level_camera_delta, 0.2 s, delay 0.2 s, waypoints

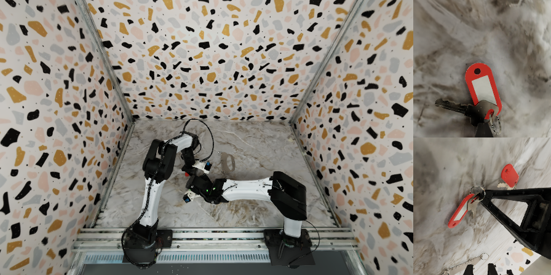R -1 799 391, -18 70 69, -55 -65 52, 12. L -47 856 436, 20 88 -44, -32 -36 -88, 0. Camera 874, 2 76 64, 100 -3 0

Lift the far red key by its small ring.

R500499500499500500501 L492492507504499506501
